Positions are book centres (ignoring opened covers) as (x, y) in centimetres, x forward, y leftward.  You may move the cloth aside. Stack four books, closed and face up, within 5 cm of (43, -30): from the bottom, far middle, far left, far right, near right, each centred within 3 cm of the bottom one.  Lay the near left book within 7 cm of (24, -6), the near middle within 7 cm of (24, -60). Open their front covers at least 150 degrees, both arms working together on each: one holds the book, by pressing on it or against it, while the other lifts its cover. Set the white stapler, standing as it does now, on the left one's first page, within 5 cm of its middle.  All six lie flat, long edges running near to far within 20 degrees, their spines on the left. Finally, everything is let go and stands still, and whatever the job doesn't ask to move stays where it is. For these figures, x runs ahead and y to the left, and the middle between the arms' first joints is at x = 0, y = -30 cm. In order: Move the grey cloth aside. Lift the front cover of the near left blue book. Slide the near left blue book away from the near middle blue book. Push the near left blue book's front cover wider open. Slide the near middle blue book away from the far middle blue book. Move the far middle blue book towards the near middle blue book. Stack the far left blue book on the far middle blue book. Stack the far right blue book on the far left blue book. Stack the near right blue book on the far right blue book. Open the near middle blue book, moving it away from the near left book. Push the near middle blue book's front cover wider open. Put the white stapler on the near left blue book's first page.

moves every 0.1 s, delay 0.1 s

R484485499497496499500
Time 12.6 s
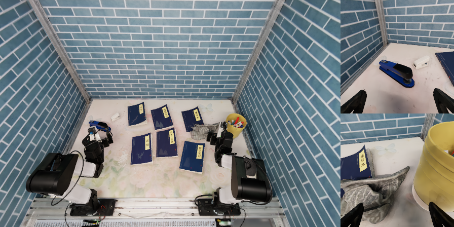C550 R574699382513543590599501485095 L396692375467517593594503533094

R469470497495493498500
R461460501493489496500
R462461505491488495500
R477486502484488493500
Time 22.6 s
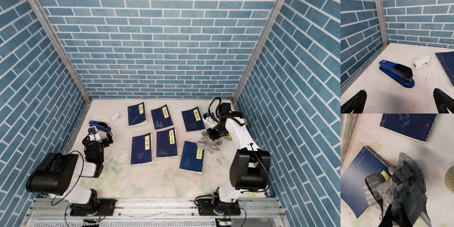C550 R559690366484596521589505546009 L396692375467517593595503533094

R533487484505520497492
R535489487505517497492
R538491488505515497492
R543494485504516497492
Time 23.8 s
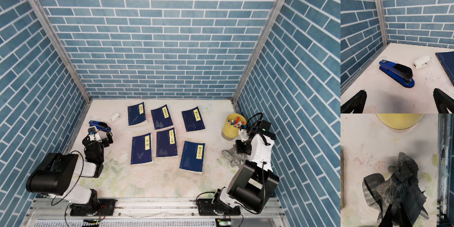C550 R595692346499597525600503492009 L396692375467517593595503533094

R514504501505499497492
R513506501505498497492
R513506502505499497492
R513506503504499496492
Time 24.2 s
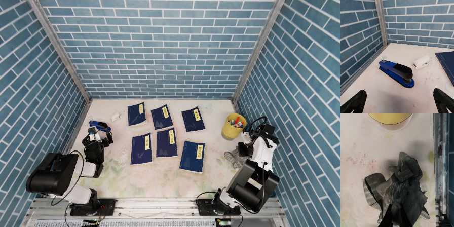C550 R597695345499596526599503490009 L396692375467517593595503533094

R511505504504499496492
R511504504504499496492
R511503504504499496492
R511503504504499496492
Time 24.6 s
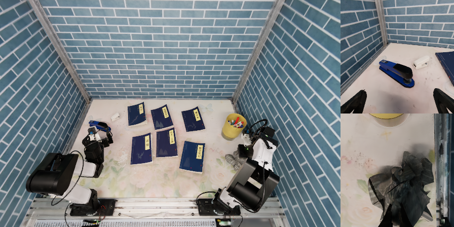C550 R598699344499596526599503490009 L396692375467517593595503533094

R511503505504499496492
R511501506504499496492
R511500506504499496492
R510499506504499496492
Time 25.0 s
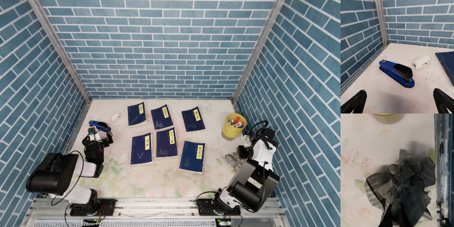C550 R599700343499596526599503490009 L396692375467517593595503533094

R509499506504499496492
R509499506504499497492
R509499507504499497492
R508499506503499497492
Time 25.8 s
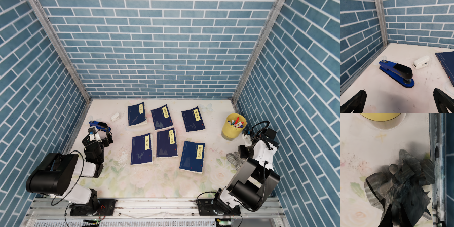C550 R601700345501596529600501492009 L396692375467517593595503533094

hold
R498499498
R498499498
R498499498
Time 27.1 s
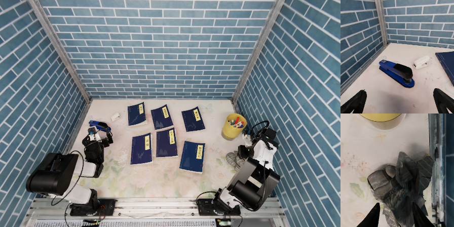C550 R601700345501596529600501492050 L396692375467517593595503533094

R501498502501500499513
R502498502
R501498502
R501498502
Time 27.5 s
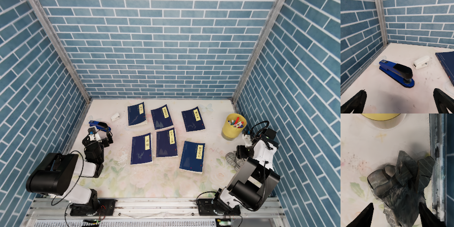C550 R601700345501596529600501492066 L396692375467517593595503533094

R501498501
R501498501
R501498501
R501491501
R501485501
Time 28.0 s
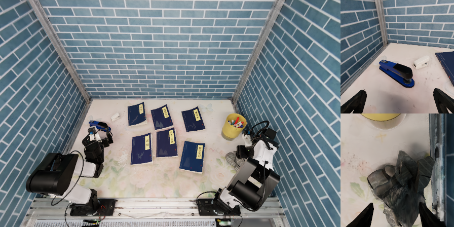C550 R601700345501596529600501492066 L396692375467517593595503533094

R500471500
R498462498
R497472496
R495488494498500502500
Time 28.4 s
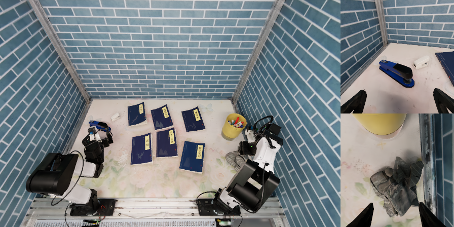C550 R603690347504595532600498492066 L396692375467517593595503533094

R493503492496500503500
R494507493496500503500
R496506495497500502500
R498505496
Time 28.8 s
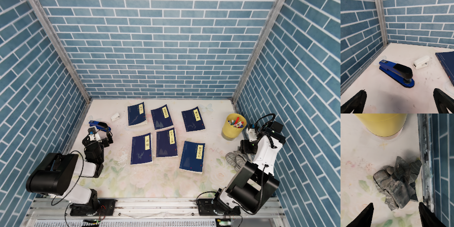C550 R602687346503595531600499492066 L396692375467517593595503533094

R498505497
R498505498
R499504498
R500504498
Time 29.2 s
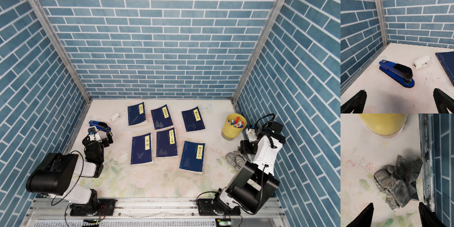C550 R602688345503595531600500492066 L396692375467517593595503533094

R500504498
R500503499
R500502500
hold
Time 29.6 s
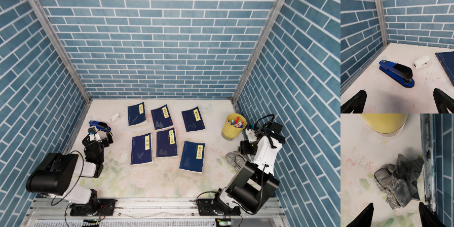C550 R601688345502595530600500492066 L396692375467517593595503533094

hold
hold
hold
hold
R485500500499497500500 L504496497497502498460
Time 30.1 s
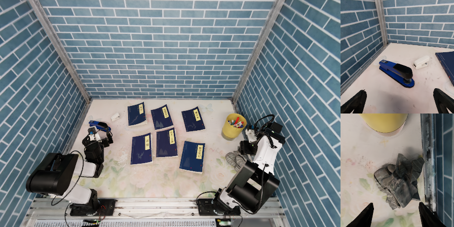C550 R601689345502596529600500492066 L396692375467517593595503533094

R470500499498494499500 L508492494494505495460
R458500497497491499500 L511487492491506493460
R454496496498491498500 L514492492489508492460
R456495495498492497500 L516504492485508492460
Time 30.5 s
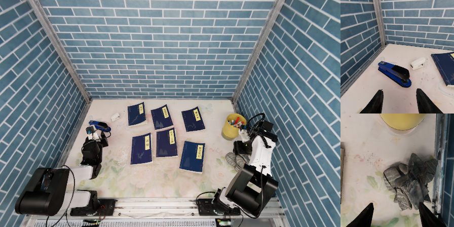C550 R592690345500596527600500500066 L398686373471519594596500529036

R456497494497493497500 L517515489482509492473
R456498493496494498500 L517517487481509491490
R457498493496494498500 L517512487483509491500
R458498493496495498500 L518508488485509491500
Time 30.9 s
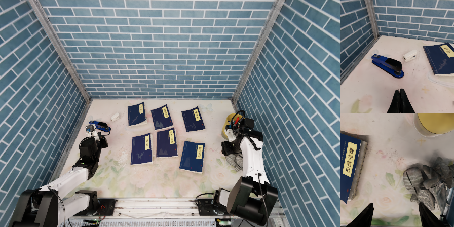C550 R577689345499597524599498513066 L402687370480532593597496522000

R458499493496495497500 L519507487486508491500
R459499493496495497500 L519506487486508491500
R459499493497495497500 L519504486487508490500
R460498493497496498500 L519502487487508490500
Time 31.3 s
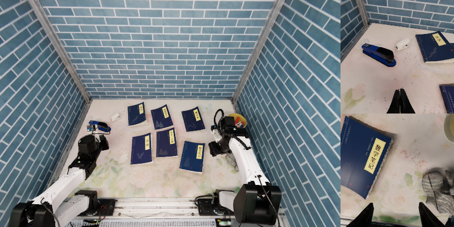C550 R561689344498598519597497525066 L407688367491545589598491515000

R460498495497496498500 L519501486487509490500
R460497497497496498500 L519500486488509491500
R460495500497495497500 L519500486488509491500
R459493501499495498500 L519499486488508491500
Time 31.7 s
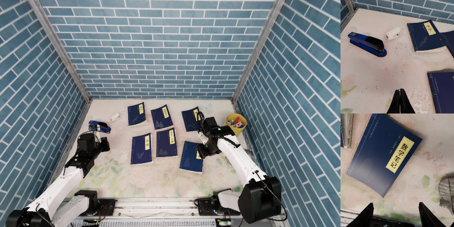C550 R547690342498599514594497535066 L412689363502556583598484508000

R459494501499495498500 L519498486488508490500
R459494500498495498500 L519497486489508490500
R458494500498494498500 L519498485489508490500
R457494500498494498500 L519499485489508491500
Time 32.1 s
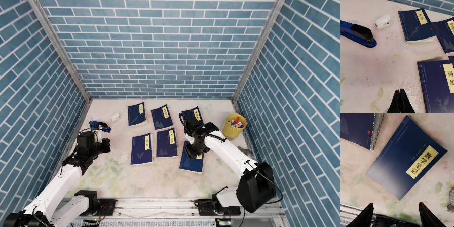C550 R532690341499600510589497545066 L417689360513564575597477503000

R458495499498494498500 L519498485488508491500
R458495499498494498500 L519498486488508491500
R458495499498493498500 L519498486488508490500
R457495499498493498500 L519499485488509490500
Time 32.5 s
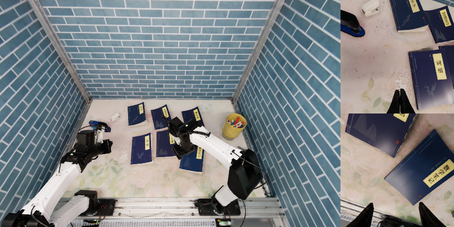C550 R517690341500600506585497553066 L421689356524571567595469499000

R457495498497492498500 L519500485488509490500
R457496497497492498500 L519500485488509490500
R458496496496492498500 L518501486489509490500
R458497495496491498500 L517501486489509491500
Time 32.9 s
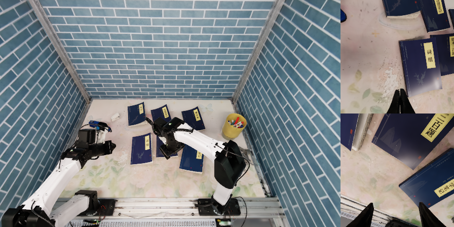C550 R502690341502600504579496562066 L427690352535575556592460496000

R458497494495491498500 L516501487489509491500
R460504493495491498500 L516505487490508491500
R462510492494490498500 L517510487491508492500
R471512492494492498500 L515510488493507493500
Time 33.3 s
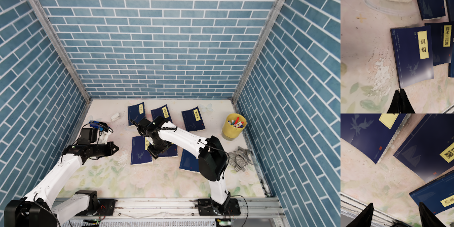C550 R488691342503600501572497569066 L431693349545578545588453494000

R478521493495493498500 L515520486494506494500
R483527494496494499500 L515529485494506495500
R484531496497494499500 L516534485495505496500
R486524497498495501500 L512521493497503496500
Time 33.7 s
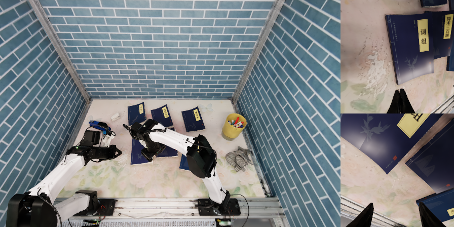C550 R481698340506600497568498573066 L434699345550578537585448494000

R488523497499496501500 L509515498500502496500
R490521497499496501500 L508512501501501496500
R490521497499496501500 L507516498499501497500
R491522497499496500500 L507515496498502497500
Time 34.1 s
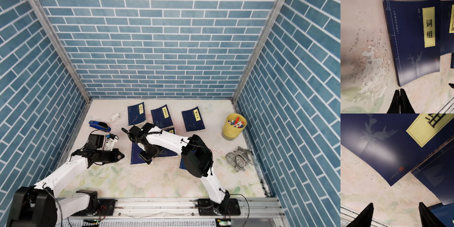C550 R478705340506600497566498575066 L437706344552578535584447493000

R493519497498497500500 L506512498499501497500
R493515497499497501500 L506509498500501497500
R494513497499497501500 L506509497
R495513496499497501500 L505508497499501498500
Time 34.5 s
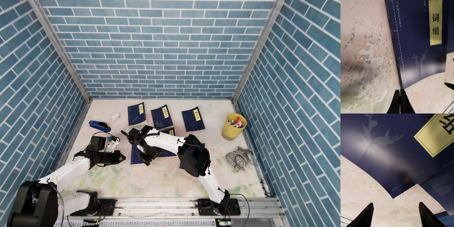C550 R477710340506600497566498576066 L437710344553578534584446493000

R495513496498497500500 L505508497498501498500
R495514496498497500500 L504509497498501498500
R496511496498497500500 L504507496498501498500
R496507496 L503505496
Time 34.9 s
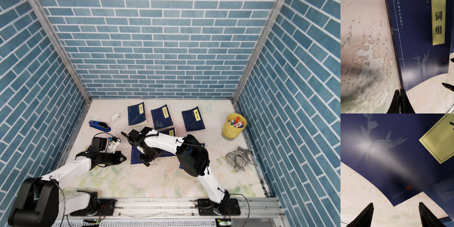C550 R476713340506600496565499576066 L438712344553578533584446493000

R497504496 L503502496
R497504496 L503501496
R498504496 L503502495
R498504496 L503502495
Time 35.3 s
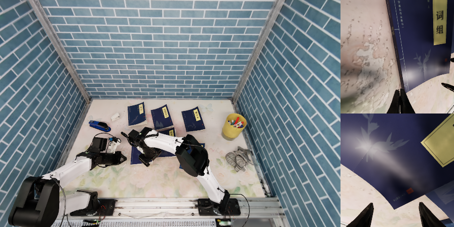C550 R476713340506600496565499576066 L438712344554578533584446492000

R498503496 L503502496
R499503497 L502501497
R500501498 L501501498
hold
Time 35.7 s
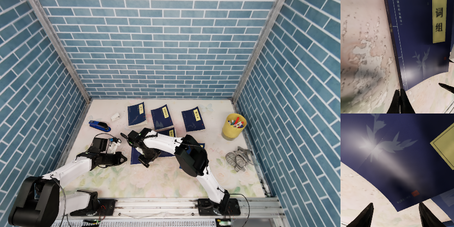C550 R475714339506600495563500578066 L439712343555577532583444492000

hold
hold
hold
R502507499 L503510501
R503512499 L506518502
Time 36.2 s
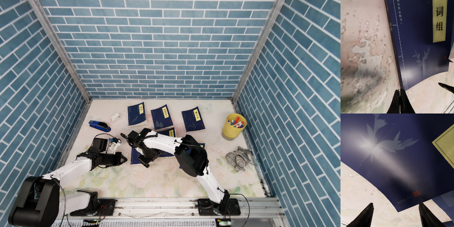C550 R475714339506600495563500578066 L439713343555577532583444493000

R503512499 L506519503
R499508501 L504514506
R495504502 L503507511505498500500
R495502502 L503505510505498500500
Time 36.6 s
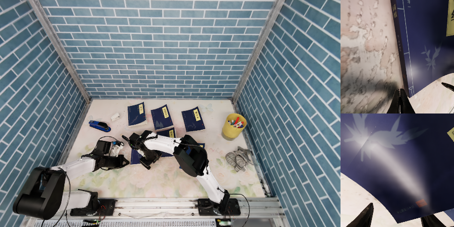C550 R477718338507600495563500578066 L441719341556578528582443494000

R496501501 L503505508504499501500
R493501500 L502503506503499502500
R491500500 L500504504501498502500
R490499501 L498504502500498503500
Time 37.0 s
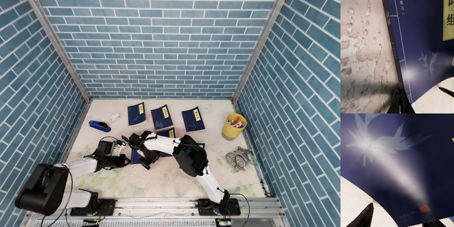C550 R476719338507600495563500578066 L443720343557576531581442491000

R489496502 L497504502500498503500
R489494502 L497504502500498503500
R488494501 L497504501500499503500
R486494501 L497504501
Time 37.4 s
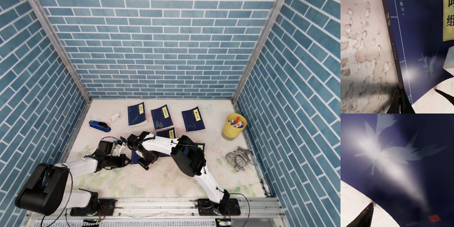C550 R474720338508599494563500578066 L444720343557576531581442492000

R486494501502501502500 L498503501
R486494502502500503500 L498503501
R486494501502500504500 L498503501
R486494501502500505500 L498503501
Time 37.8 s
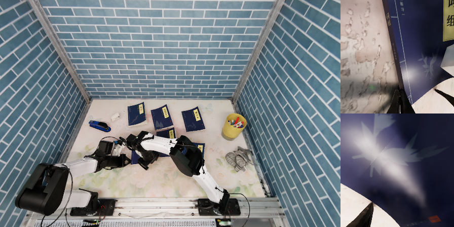C550 R475720338510599494563498577066 L444720343557576531581442492000

R486494501502500505500 L498503501
R486495501502500505500 L498503501
R487495501502500505500 L498503501
R488495501501500504500 L498503501
R489496501501499504500 L498503501
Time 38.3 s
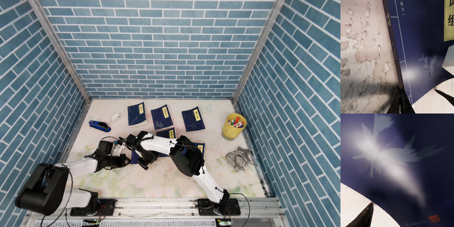C550 R474719338511599494564498577066 L444720343557576531581442492000

R489497501501499505500 L498503501
R490500501501499505500 L498503501
R490500501501499505500 L498503501
R490500501501499504500 L498503501
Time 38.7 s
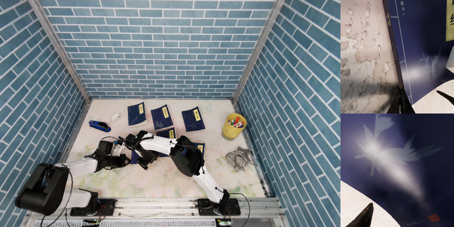C550 R474718338511599494564497577066 L444720343557576531581442492000

R490501501501499504500 L498503501
R490501501501499504500 L498503501
R490500501501499504500 L498503501
R490500501501499504500 L498503501
R490500501501499504500 L498503501
R490501501501499504500 L498503501
R491501501501499504500 L498503501
R490496501501499504500 L498503501
R489491501501499504500 L498503501
R488484501501499504500 L498503501
R486478501501499504500 L498503501
R484475501501500506500 L498503501498497501500
R483474501502502507500 L498503501497495500500
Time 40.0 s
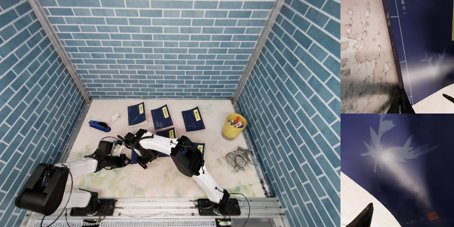C550 R473714338511599494564497576067 L444720343557576531581442492000

R482478501502505510500 L498503501496494500500
R482479500503509512500 L498503501496493499500
R481478500503511514500 L498503500496493499500
R480476500504513516500 L499503500496494499500
